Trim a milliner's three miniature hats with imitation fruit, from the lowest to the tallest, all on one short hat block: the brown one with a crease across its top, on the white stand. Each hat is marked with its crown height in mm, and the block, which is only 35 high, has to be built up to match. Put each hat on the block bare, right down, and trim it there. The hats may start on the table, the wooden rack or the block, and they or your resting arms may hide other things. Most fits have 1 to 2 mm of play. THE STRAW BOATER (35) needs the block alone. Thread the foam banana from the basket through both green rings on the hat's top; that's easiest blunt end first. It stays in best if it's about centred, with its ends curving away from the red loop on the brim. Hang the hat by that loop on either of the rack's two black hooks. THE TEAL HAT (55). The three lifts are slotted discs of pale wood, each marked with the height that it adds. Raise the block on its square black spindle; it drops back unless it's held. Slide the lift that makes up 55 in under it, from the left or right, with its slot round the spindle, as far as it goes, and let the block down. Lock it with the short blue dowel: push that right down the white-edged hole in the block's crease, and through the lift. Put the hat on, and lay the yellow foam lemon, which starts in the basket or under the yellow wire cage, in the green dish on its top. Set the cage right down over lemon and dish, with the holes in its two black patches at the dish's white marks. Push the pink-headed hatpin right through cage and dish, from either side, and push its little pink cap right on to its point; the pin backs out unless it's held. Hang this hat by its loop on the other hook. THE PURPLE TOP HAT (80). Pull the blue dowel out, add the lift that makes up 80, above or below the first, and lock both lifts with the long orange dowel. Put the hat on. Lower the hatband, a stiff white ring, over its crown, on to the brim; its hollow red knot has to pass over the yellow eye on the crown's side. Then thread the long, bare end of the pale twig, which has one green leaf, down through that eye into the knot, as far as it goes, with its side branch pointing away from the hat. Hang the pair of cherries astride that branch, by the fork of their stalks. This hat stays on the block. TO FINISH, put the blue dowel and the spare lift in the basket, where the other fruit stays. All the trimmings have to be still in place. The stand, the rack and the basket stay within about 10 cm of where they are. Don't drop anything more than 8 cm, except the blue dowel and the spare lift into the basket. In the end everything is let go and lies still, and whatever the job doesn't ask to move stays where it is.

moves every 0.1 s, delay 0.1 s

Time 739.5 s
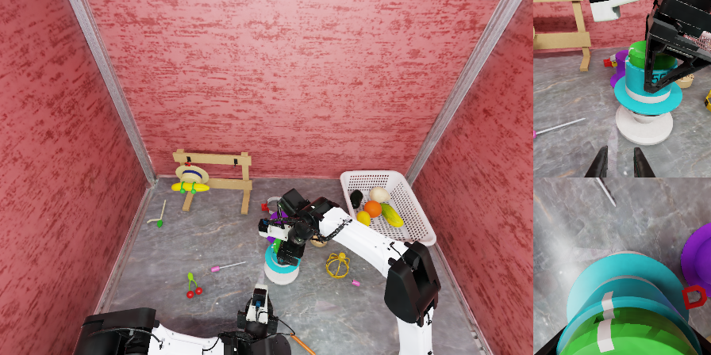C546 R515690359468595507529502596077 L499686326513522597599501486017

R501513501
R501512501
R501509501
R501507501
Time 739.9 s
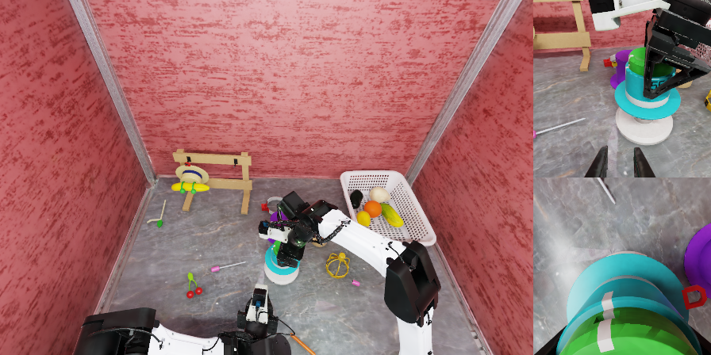C546 R515693359468594507529502596077 L499686326513522597599501486017

R501506501
R501506501
R501506501
R501505501
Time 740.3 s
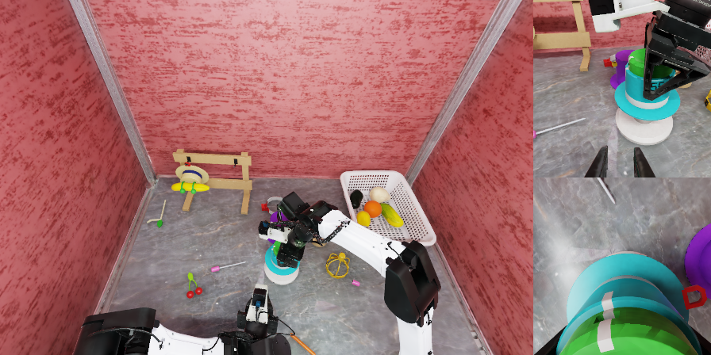C546 R515693359468594507529502596077 L499686326513522597599501486017

R501503501
hold
hold
R501501500501500500515
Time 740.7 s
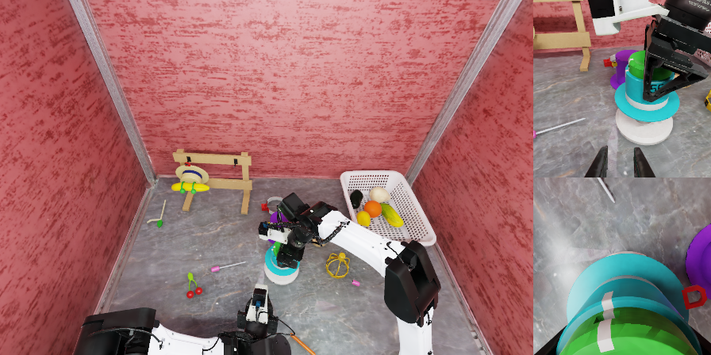C546 R515694359468594508529502596077 L499686326513522597599501486017

R501501500500500501515
R500500500500500501512
R500496499
R500496499
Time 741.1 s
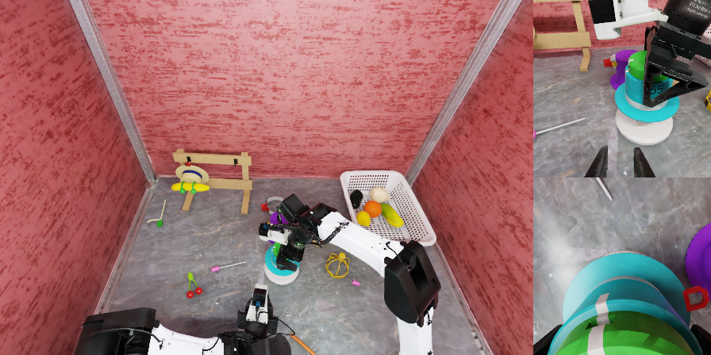C546 R516695359468594508529501596089 L499686326513522597599501486017

R500496499
R501496499
R500496499
R500496498
R499496498
R499496499
R499496499
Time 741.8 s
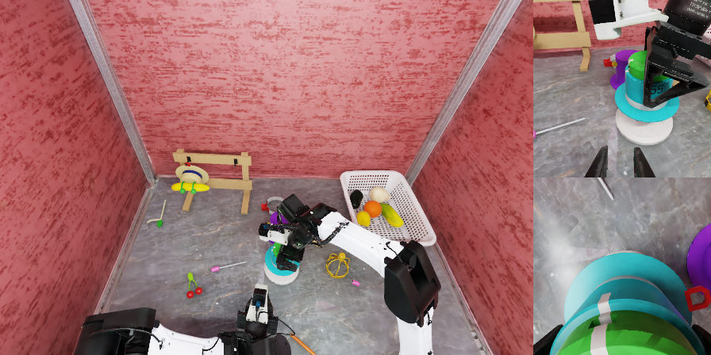C546 R516695359468595508529502596089 L499686326513522597599501486017

R499496500
R499496501
R499496501
R499496501
R499497501
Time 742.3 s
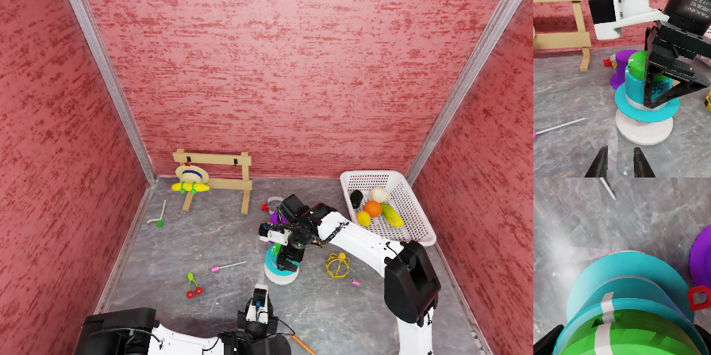C546 R516695358468594507528502596089 L499686326513522597599501486017

R500498501
hold
hold
hold
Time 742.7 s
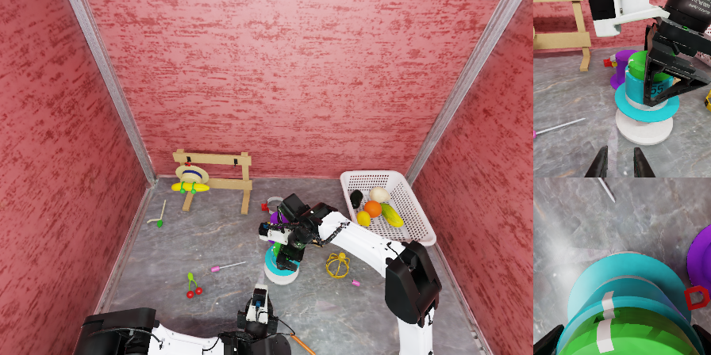C546 R515694358468594508528502596089 L499686326513522597599501486017

hold
R505486499
R510472497
R517456497500502500500
R523447498499504500500
R530454503496511500500
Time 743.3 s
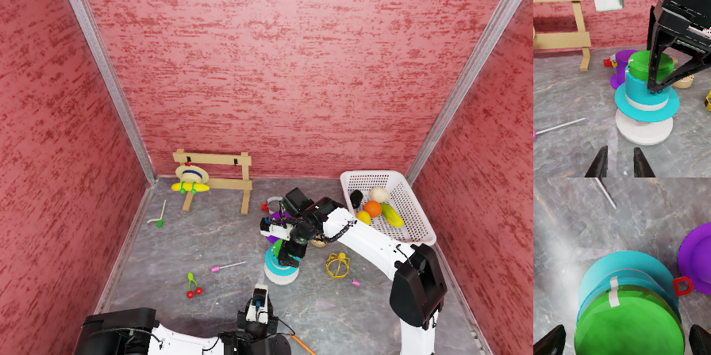C546 R517684359466593510529501596089 L499686326513522597599501486017

R533464505493517499500
R535481507490523499500
R534491508489526500500
R534499510489527501493
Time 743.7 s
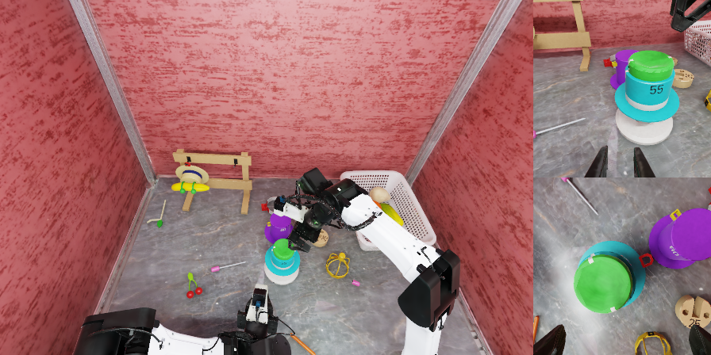C546 R526670363465593514544503590089 L499686326513522597599501486017

R532501512490528502493
R531503514491528503495
R530506515492529503500
R530509515492529503500
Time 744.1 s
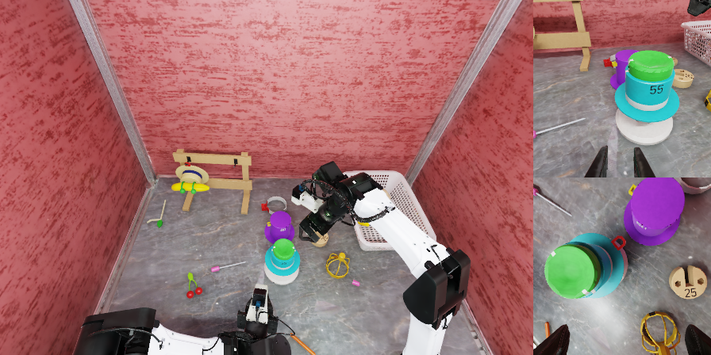C546 R536669367467593516567511573083 L499686326513522597599501486017

R529512515492529503500
R529513517492529503500
R529513518493529503500
R530513518493529503500
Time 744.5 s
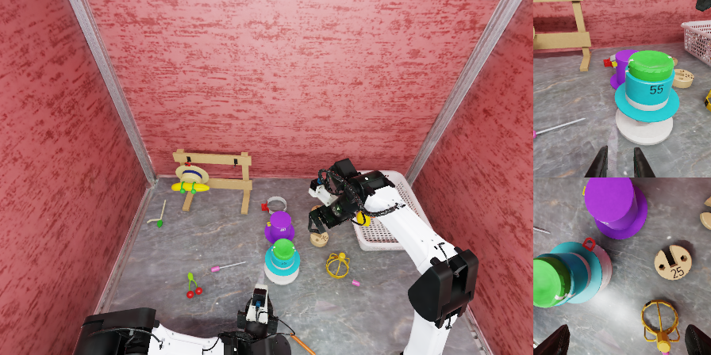C546 R545670372469593519584517551083 L499686326513522597599501486017

R530514518493529503500
R531515519493529503500
R531516520493529503500
R531518520492529502500
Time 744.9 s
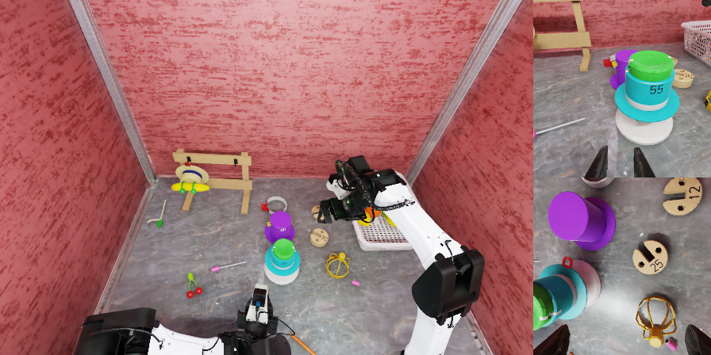C546 R554670377471593523594523525083 L499686326513522597599501486017

R531520520492529502500
R531521521491529502500
R532521523491529502500
R533520525492530501500
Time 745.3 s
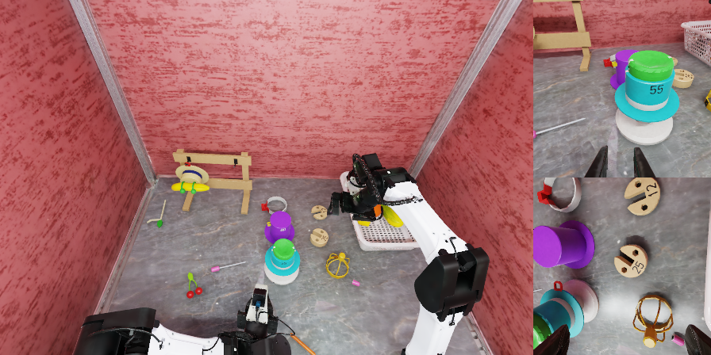C546 R563672381473593525596528497083 L499686326513522597599501486017

R533520523491530501500
R533521521491530501500
R534522520490530501500
R535523519490530501500
